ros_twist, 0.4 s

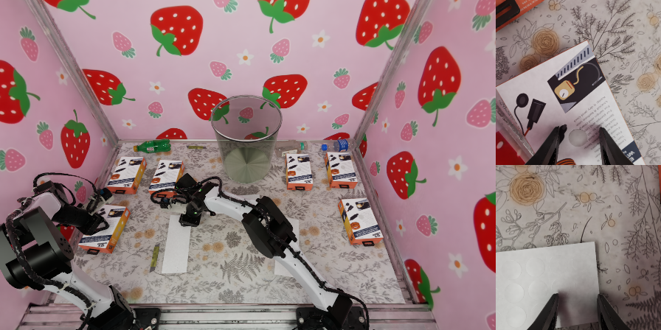R 332 177 17, 5 50 -87, 100 -8 1, 41. L 294 459 64, 27 -20 -94, -57 -82 2, 42. Camera -116 -57 885, 63 0 -77, -1 -100 0

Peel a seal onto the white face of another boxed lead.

right_twist: {linear: {x: 0.003, y: 0.000, z: 0.001}, angular: {x: 0.00, y: 0.00, z: 0.00}}
right_gripper: {position: 0.042}
left_twist: {linear: {x: -0.003, y: -0.033, z: 0.075}, angular: {x: 0.14, y: -0.23, z: -0.17}}
left_gripper: {position: 0.042}
